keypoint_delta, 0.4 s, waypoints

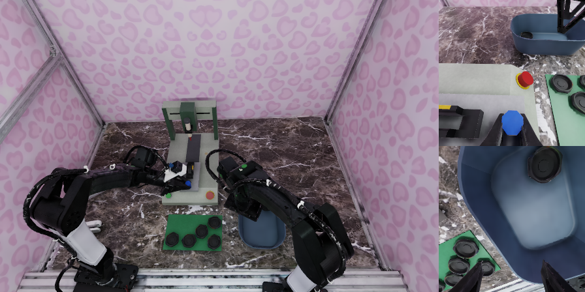R 57 791 340, 5 100 2, 88 -4 -47, 62. L -149 804 457, 88 48 0, 1 0 -100, 19. Camera 898, -3 78 62, 100 3 0

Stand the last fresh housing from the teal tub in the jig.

R534509528533497529490499489 L500500500500500506500500494
